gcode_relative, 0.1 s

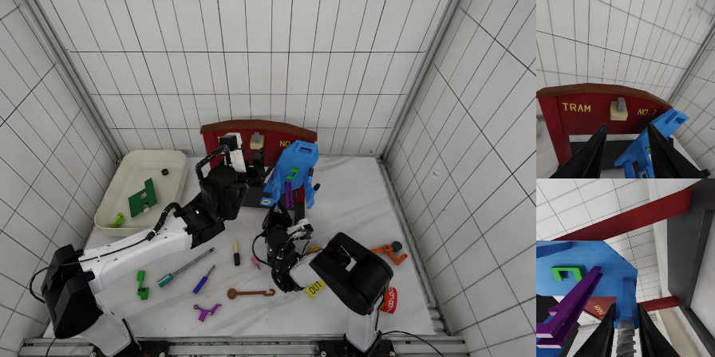R 381 -89 156, 100 1 0, 0 30 -96, 26. L 400 -21 369, 96 -27 1, -26 -93 24, 52. Camera -120 -62 880, 64 0 -76, 0 -100 0

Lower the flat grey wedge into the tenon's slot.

T1 G91 G1 X0.0 Y0.0 Z0.0 A0.0 B0.0 C0.0 S0.0
T2 G91 G1 X3.9 Y-1.9 Z-0.5 A1.7 B-0.4 C1.4 S53.0
